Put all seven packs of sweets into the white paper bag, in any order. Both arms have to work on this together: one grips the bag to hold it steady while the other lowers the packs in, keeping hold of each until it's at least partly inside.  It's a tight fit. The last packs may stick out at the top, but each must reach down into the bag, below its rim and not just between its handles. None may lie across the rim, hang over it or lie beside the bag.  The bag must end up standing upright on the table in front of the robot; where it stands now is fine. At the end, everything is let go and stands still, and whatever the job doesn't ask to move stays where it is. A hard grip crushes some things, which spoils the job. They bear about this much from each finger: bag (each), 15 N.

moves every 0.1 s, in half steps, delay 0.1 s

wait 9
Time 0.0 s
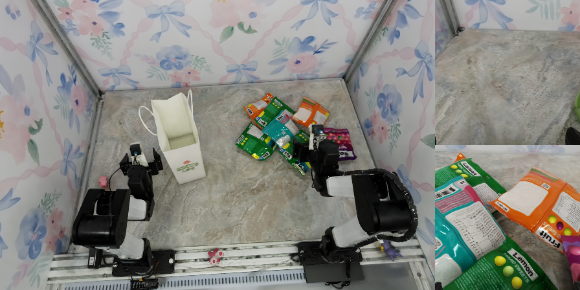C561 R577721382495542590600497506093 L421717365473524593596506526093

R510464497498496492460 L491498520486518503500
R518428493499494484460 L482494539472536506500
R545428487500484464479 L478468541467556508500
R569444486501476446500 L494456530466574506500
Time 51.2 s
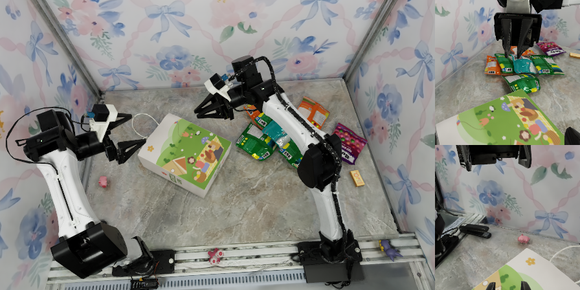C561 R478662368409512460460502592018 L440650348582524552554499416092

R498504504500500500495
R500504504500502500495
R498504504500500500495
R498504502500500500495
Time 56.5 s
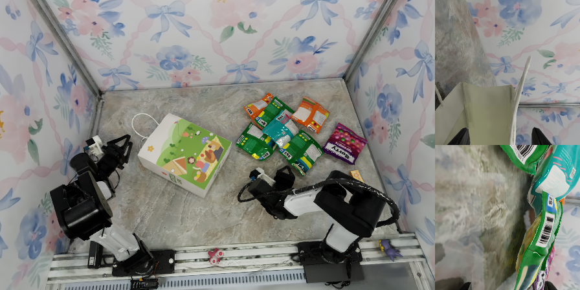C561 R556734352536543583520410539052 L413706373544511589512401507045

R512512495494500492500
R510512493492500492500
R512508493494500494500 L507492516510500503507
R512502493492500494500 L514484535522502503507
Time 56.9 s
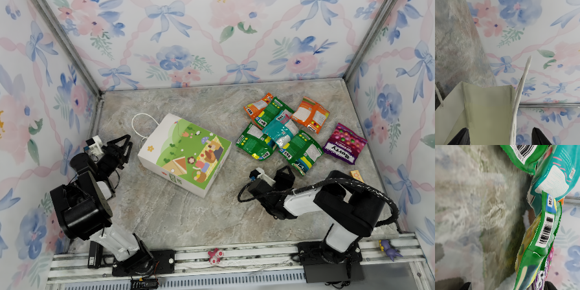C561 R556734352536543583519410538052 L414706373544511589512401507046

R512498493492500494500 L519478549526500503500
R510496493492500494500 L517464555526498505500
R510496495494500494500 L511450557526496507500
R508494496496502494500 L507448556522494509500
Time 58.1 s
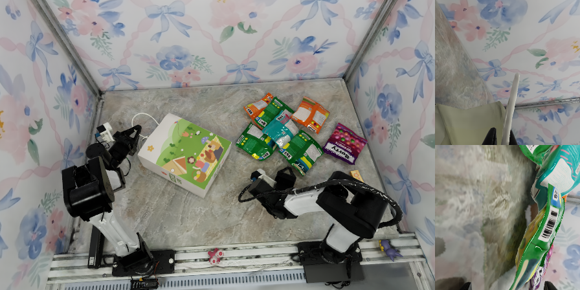C561 R558734351538545581516411542052 L421704385546502589514401495006

R498496504 L491488510
R498496504 L494488508
R498496504 L496490506
R498496504 L498492504
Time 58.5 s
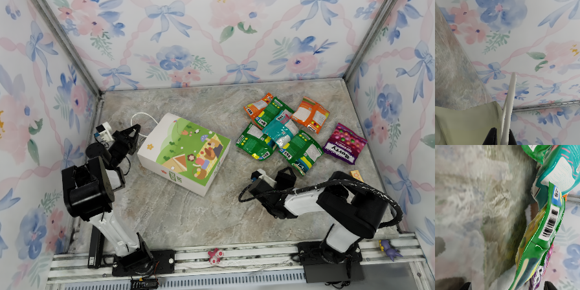C561 R558734351538545581515411542052 L420704386544502590513401495006

R498496504 L500494502
R496496504 L502494500
R496496502 L502496500
R496496502 L502496500
R496496502
R496496502
R496496502
R496496502
R496496502
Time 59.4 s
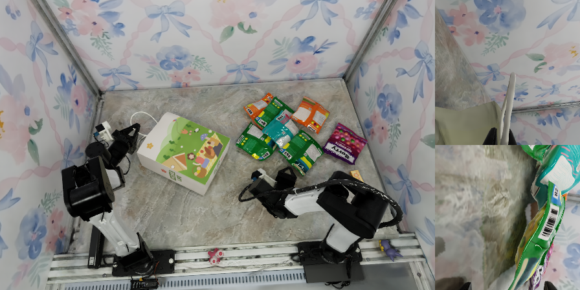C561 R558734351539545581516411542052 L420703386544501590513401495006

R496496502
R498496502
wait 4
L500498500500500502506
L500498498500500502506
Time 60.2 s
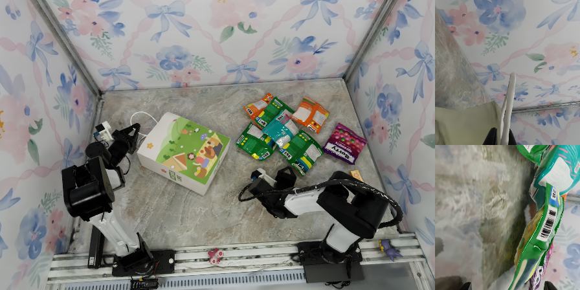C561 R558734351538545581516410541052 L420703386544501590513401495007

hold
L500496498
hold
hold
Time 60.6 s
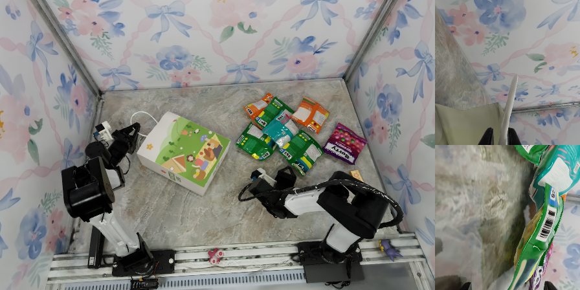C561 R558734351538544581517410541052 L420703386544502590513401495011

hold
hold
L500500500500500500495
L498502500500500500495
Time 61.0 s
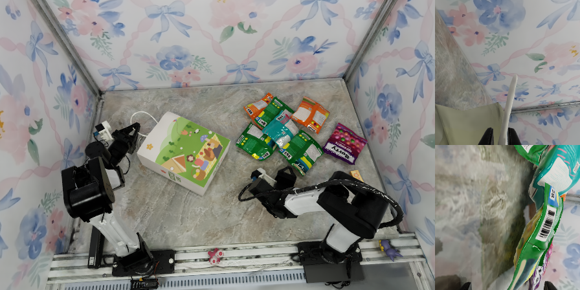C561 R558733351538544581516410541052 L420703386544502590514401495009

L500500500
hold
L506486496502500502500
L512470493504500508500
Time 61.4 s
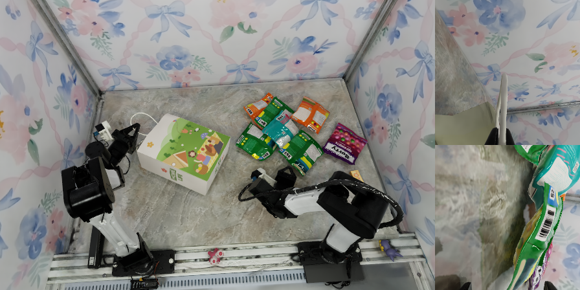C561 R558733351539544581516410541052 L420703386544502590514401495004

L517456491507500512500
L521456487507500514500
L519464485503500512500
L517472485499498512500
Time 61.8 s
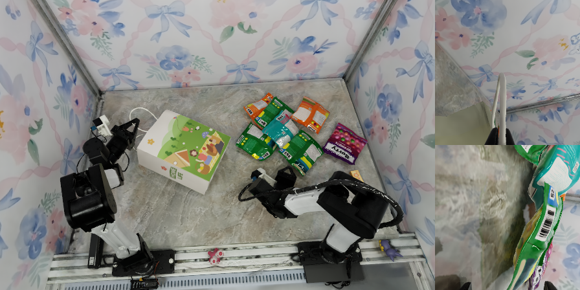C561 R558733351539544581516410541052 L422693385545498589522403487004

L515470485499496512500
L515470483499496514500
L513480487497496512500
L509492488496496508500
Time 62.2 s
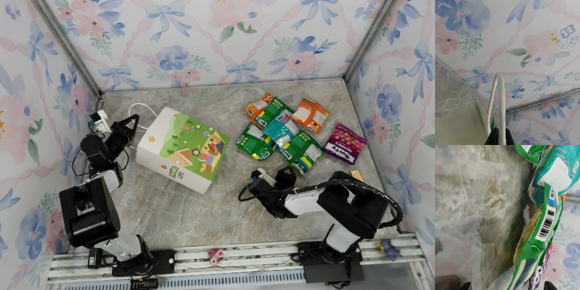C561 R558733351539544581516410541052 L425684383544497590530406483003

L504510496492498504500
L502520500492498500500
L500520500492498500500
L500516500494500500500
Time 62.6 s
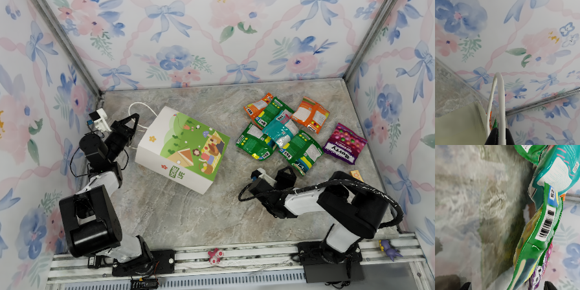C561 R558733351539544581516410541052 L426682382543499590533407484003

L502516500
L502512500
L502510500
L502508500
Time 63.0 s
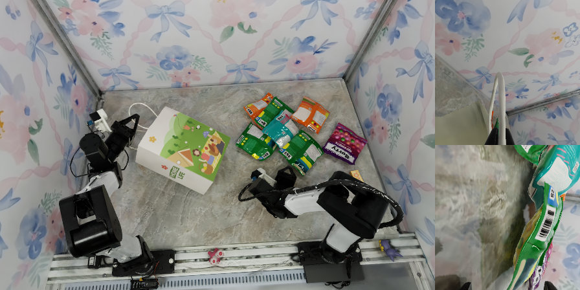C561 R558733351539544581516410541052 L426683382543500590533407485003

L502508500
L500508500
L500506500
L500506500
L498526500
L496544502498500496500
L496540502498500498506
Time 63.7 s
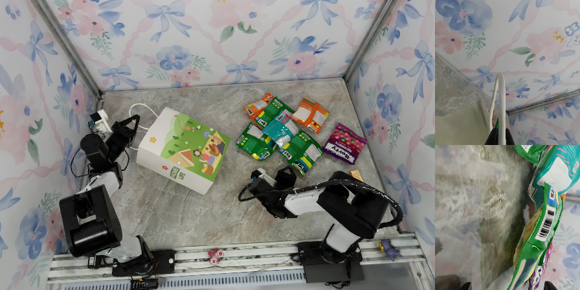C561 R558733351539544581516410541052 L426685382543502590532406486003

L496520502502500498506
L498490502508500500500
L498482502510500501500
L496486502506500500500
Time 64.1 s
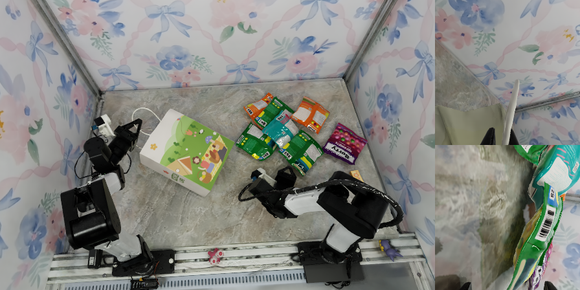C561 R558733351539544581516410541052 L426690382543503590532406489008

L496490502
L498494502
L500494502
hold
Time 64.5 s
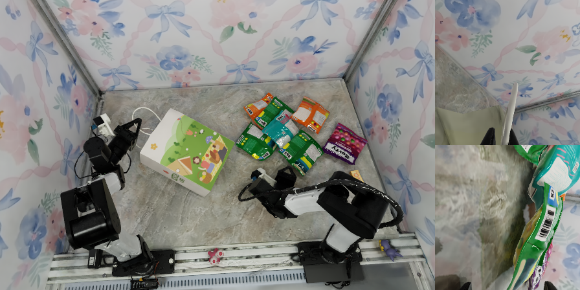C561 R558733351539544581516410541052 L426689382543502590532406487008

hold
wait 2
L487484485504492506500
L474468468505486510500
L467456454507478516500
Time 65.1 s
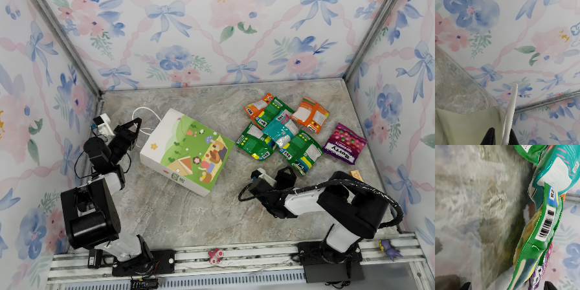C561 R558733351539544581516410541052 L426688381542501591532406486008

L459448446507472520500
L461456446505470522500
L463470448499466520500
L465482450495466520500
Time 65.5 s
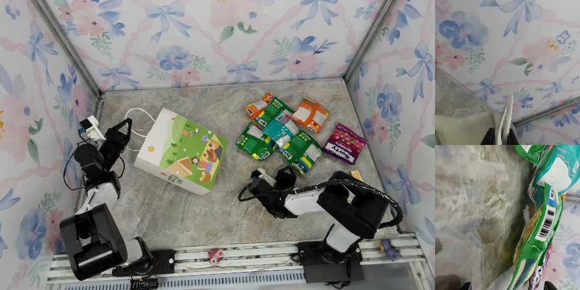C561 R558733351539544581516410541052 L421677373532497595542411483008

L467486452495464520500
L468488456493464520500
L472490458493462520500
L476492461491462522500
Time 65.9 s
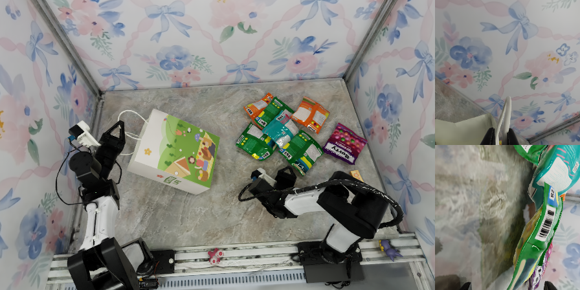C561 R558733351539544581516410541052 L418669366519496598554417487008

L482492463491462522500
L490494467489464521500
L492492471489464523500
L495488476489462523500
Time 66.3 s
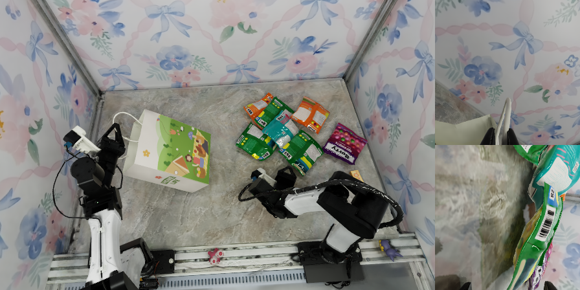C561 R558733351539544581516410541052 L418664360504497600563423495009

L497478480489462525500
L503470482490462527500
L501466482492460530500
L509468484490460531500
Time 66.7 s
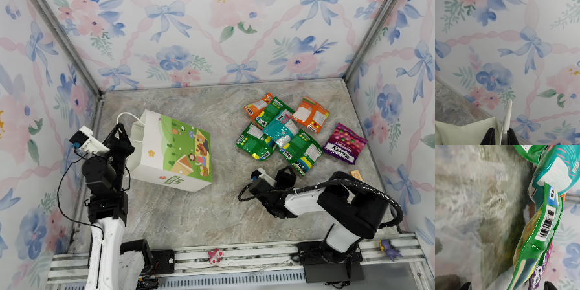C561 R558733351539544581516410541052 L423660358493499600571430505009

L511468489490460533500
L505472490492462530500
L495478490493464526500
L481490489493470520500
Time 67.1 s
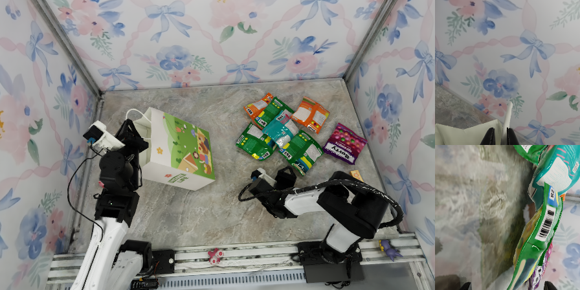C561 R558733351539544581516410541052 L431656358483500599579440514009

L477492489495478514500
L477492489498484508500
L482492491498488506500
L488492493498492506500
